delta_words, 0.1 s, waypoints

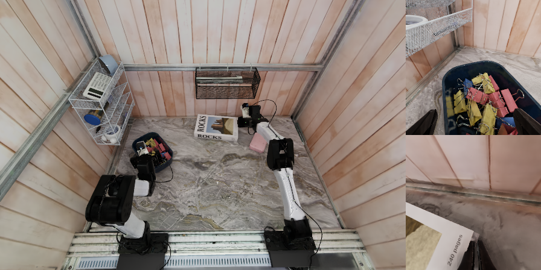R 240 852 811, -32 65 68, 95 21 25, 3. L -293 765 508, -32 28 91, 94 -1 34, 89. Camera 883, 0 78 63, 100 0 0

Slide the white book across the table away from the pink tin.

R left 32 up 5 away 10 tipaway 3 ccw 2 tipleft 4 close 1 L right 0
